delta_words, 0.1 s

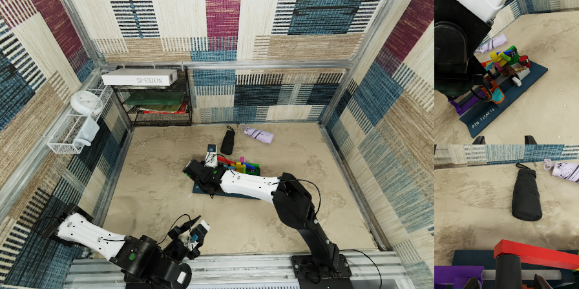R -24 734 494, 10 50 86, 99 0 -11, 44. L -57 647 206, 57 29 77, 68 37 -63, 30. Camera 863, -1 78 63, 100 1 0

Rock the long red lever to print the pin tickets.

R up 1 tipaway 0 open 1 L right 0 tipaway 0 close 1
